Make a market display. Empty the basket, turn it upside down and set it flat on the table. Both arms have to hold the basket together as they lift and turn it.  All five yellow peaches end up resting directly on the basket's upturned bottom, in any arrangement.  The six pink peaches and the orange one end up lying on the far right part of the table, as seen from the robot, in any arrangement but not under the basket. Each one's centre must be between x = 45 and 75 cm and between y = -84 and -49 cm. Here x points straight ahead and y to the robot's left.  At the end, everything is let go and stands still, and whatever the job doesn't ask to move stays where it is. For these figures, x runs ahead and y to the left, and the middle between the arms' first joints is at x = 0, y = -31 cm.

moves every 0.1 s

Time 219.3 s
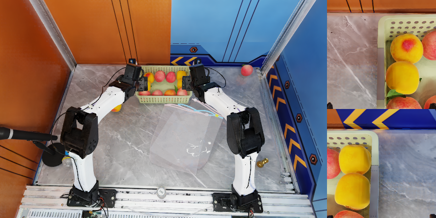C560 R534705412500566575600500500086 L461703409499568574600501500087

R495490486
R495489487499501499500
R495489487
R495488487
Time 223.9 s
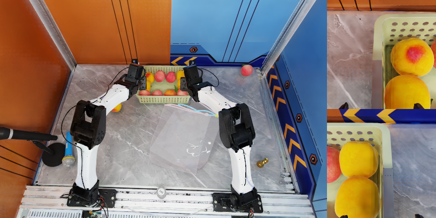C560 R530713417501568573600499499060 L462713418500569573600501500059

R502504512502500500492 L499508511502501500492
R502504512502500500492 L499507511502501500492
R502501509502500500492 L498503510502500500492
R503499509502500500492 L498502509502500500492
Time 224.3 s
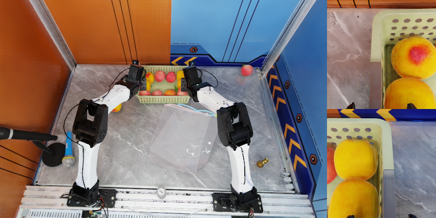C560 R530717418501569573600499499047 L462716420500569572600501500045

R502498509502500500492 L498502509502500500492
R502500510502500500492 L498504509502500500492
R502502510502500500492 L498506510502500500493
R503502509502500500493 L497505508
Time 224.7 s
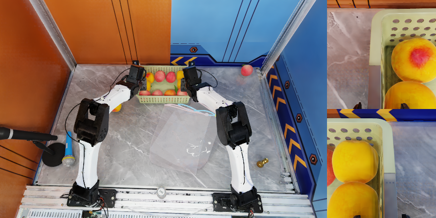C560 R530719420501569573600499499036 L462718421500569573600501500035

R503499508 L498502507
R503495507 L498498506
R503494506 L498498506
R503494506 L498498505
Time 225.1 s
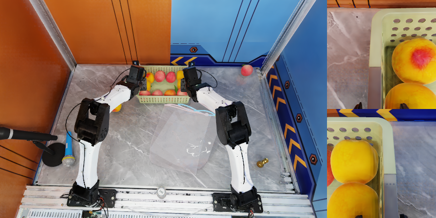C560 R530719420501568573600500499034 L462719422500568573600501500034

R503495505 L498498505
R503496504 L498499504
R502498502 L499499503
hold
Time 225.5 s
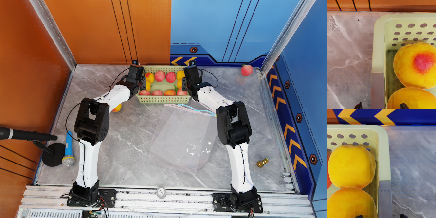C560 R531718421501567574600499499034 L461718423500567574600501500034

hold
hold
hold
R499500500500500500492 L500500500500500500492
R499500500500500500492 L500501499500500500492
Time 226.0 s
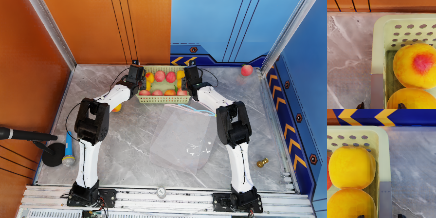C560 R531718422501567574600499499029 L461718423500567574600501500029

R499500500500500500484 L500500500500500500484
R499501500499500500484 L500501499500500500484
R499501499499500500486 L500501499499500500487
R499500499499499500490 L501501499499501500490
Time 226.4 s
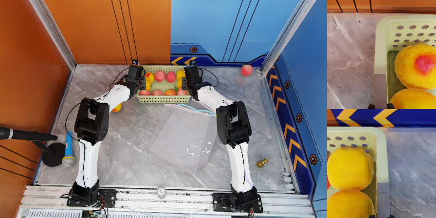C560 R532718422502567574600499499011 L461718423499567574600501500011

R499501498499499500491 L503501499499501500492
R499501498499499500495 L502501499499501500495
R499501498499500500495 L502501499500501500495
R499501499500500500495
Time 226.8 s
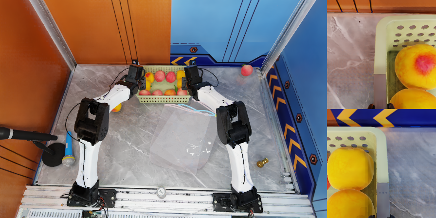C560 R532718422502567574600499499011 L461718423499567574600501500011

R500501499
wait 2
R501497500 L500497500
R500493501 L500493502
R500484503 L500484503
R500476505 L500476505
R499469501498500500490 L501469501498500500490
R499465496497499500490 L500465496497500500490
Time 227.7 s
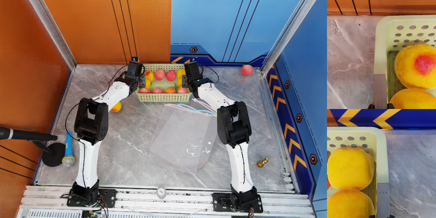C560 R532714422502569573600499498011 L461715424500569573600500500011

R499468484491499500490 L500468483491499500490
R501472473486499500490 L498472471485499500490
R501472463481498500490 L498472460481498500490
R500473457479498500490 L498473452478497500490
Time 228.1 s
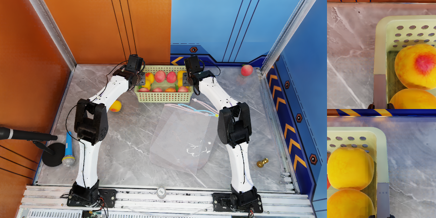C560 R532709416502579561600499498011 L461710418500579561600500499011

R500475452477497499490 L498476446477497499490
R499480450476497500490 L496479442475496500490
R497487453477496500490 L494484443476495501490
R495494456477496501490 L492489446477495502490
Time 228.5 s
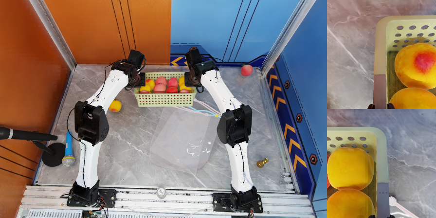C560 R533703405503590543600497500011 L462705406501590543600499500011

R495499468483496501490 L492495458483495502490
R496501478489496501490 L493497469489495501490
R497500487494496501490 L495497478494495501490
R497497494497496501490 L496494485497495501490
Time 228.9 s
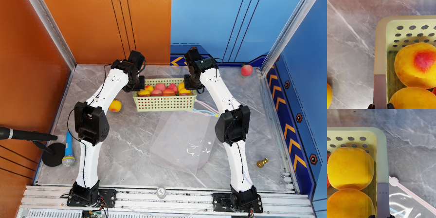C560 R532704400502594533600498502011 L462706399499595533600500502011

R497496498499495501490 L495493487498495502490
R496494500500495501490 L495490488500494502490
R496494511506495502490 L494490500506494502490
R494494522512495502490 L493491510512494503490
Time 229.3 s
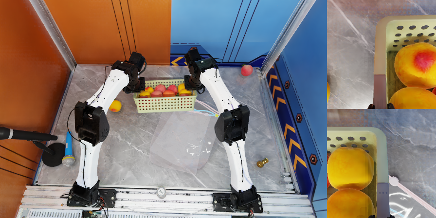C560 R532706401501595532600498504011 L462708398499595532600500504011

R492494535520495503490 L491490524520494504490
R491491544526496504490 L490487535526495504490
R491485550531497504490 L490483545531496504490
R492485553533498504490 L491484550532497503490
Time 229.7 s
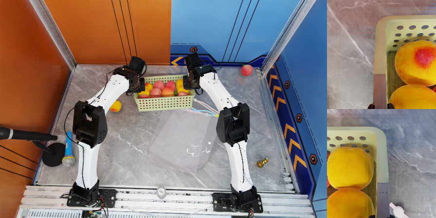C560 R531711410498588547600499507011 L460712406495588547600501508011

R492488552532498504490 L492487549531498504490
R492488547529499504490 L493488545529499503490
R493485536523499503490 L496485534523499502490
R495488530519499502490 L497489528519499502490
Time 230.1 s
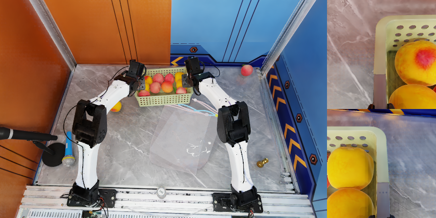C560 R530713420496577564600499507011 L459714416494577564600501508011

R495493525517499502490 L498493524516500502490
R496499520513499502490 L497498518513499502490
R496503513509499501490 L498503511509499501490
R497502509508499501490 L499502507507499501490
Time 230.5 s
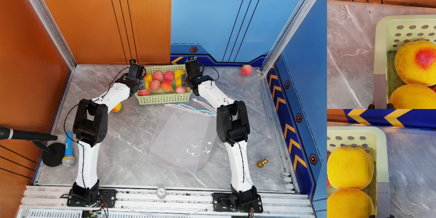C560 R530716424496571570600499507011 L459716419494571570600501508011

R498500506507499501490 L498499505506499501490
R499498505506499501490 L498497504506499501490
R499498503505499500490 L499500502504499500490
R499500501504499500490 L499502500503499500490
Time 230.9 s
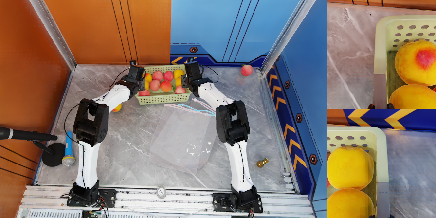C560 R529717425495569572600500507011 L459717420493569572600501509011

R499500500
R501501499 L499502499
R501502498 L499503498
R501501498 L499504497
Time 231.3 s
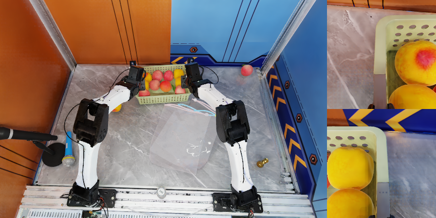C560 R529718425494567574600500508011 L459718421493568573600501509011

R501501497 L499503497
R502501497 L499503497
R502501497 L499503497
R502501497 L499503497
R501501497 L499503497
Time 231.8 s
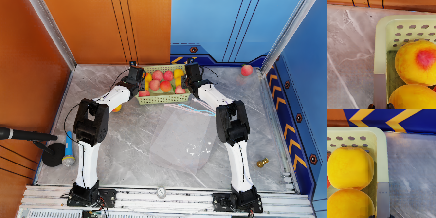C560 R529718425494567574600500508011 L458718420493568573600501509011

R501501497 L499502497
R501501497 L499501498
R502501497 L499501497
R501501497 L499501498
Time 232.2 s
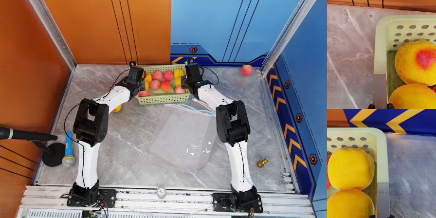C560 R529718425494566575600500508011 L458718420493568573600500509011

R501501497 L499501497
R501501497 L499501497
R501501497 L499501497
R501501497 L499501498
R501501497 L499501498
R501501497 L499501497
R501501498 L499501497
R501501498 L499501497
R501501498 L499501498
L499501497
R501500499499500499516 L499497497500499501516
R501500499499500499516 L499493497500499501516
R500499500499500500514 L498493497500499501514
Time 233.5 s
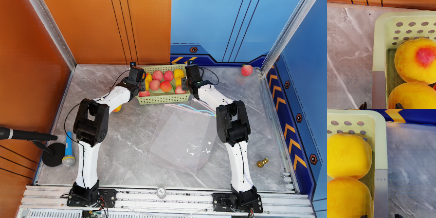C560 R530721422495571570600497509025 L459719420494568573600501508026

R497491507504501502500 L498491499
R496478507506501504500 L497481496
R496468505507501504500 L497472493
R496457501507501504500 L497462490
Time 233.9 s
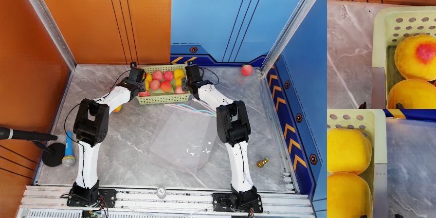C560 R530719422495571570600497509026 L459719419493569572600501508027

R496450498506501503500 L497450489
R496450497506500503500 L493444488
R496455497505498502500 L489444488503499499500
R495461500505493500500 L476453487501501499500
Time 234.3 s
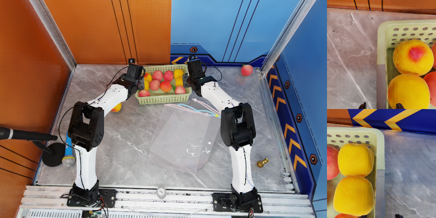C560 R530708419495570571599497510026 L458708416494568573600501507027

R495464502505488498500 L466463484500502500500
R495468505506486498500 L462475484498503500500
R494469505506485498500 L458481483497504500500
R497470507507485498500 L461482483497506500500
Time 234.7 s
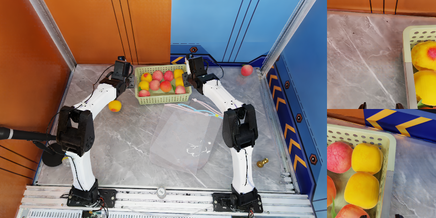C560 R529704418488571570597493524026 L446703412495570572600501506027

R498469507507485498500 L461480480498507500500
R497471507507488500500 L471479484499506500500
R495471506508488500500 L472477485500507499500
R493471505508487500500 L470478485499507499500
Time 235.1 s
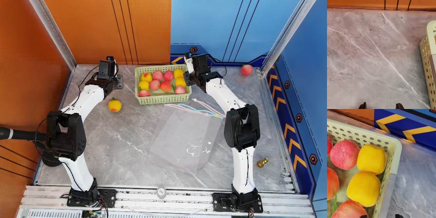C560 R528701418481570568593490536026 L435700409498571570600501502027

R492471505508485499500 L465481481498508499500
R494473505507488500500 L470482484498506500500
R491473503508485499500 L485484488499505500500
R488475500508482498500 L499487491500505499500
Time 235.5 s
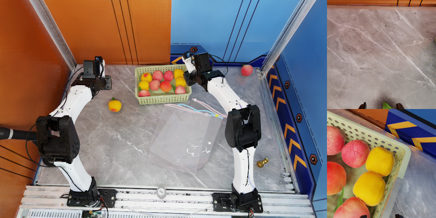C560 R526699417474570566586487549026 L424698406499573569600501500027

R483476496508478496500 L505489493500504499500
R480476494509476496500 L503488494501503499500
R479478494509475496500 L502487495
R478481493509474496500 L501487495
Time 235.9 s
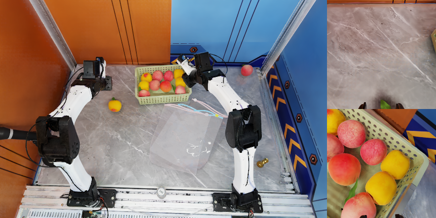C560 R523698414465571561575482564026 L425698406501573568600501497027

R477484494509474496500 L501487496
R476488494509473496500 L500491498
R476494495508473496500 L500497499
R476501495507473496500
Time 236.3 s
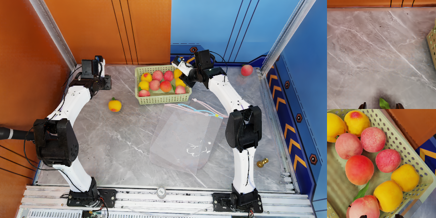C560 R517694411453569555553472580026 L426695404502572569600500496027

R475510496505474496500
R477520496502477495500
R478525496501480495500
R483520497500486497500
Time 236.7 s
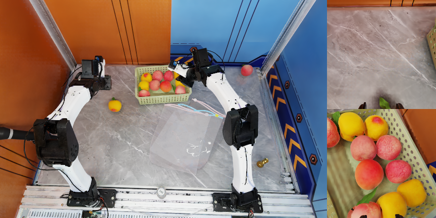C560 R513696410447571547534467588026 L426695404502573569600500496027

R485516498500488499500
R486512500501489500500
R486513502501489500500
R486516501500489499500
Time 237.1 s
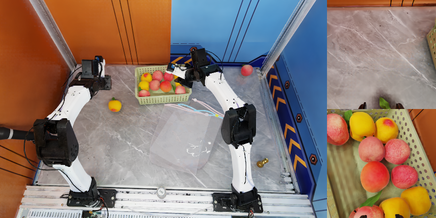C560 R511697409445571543524465590026 L426695404502573569600500496027

R485518500500489499500
R487517499499491499500
R489514500499493500500
R490511502499496501500
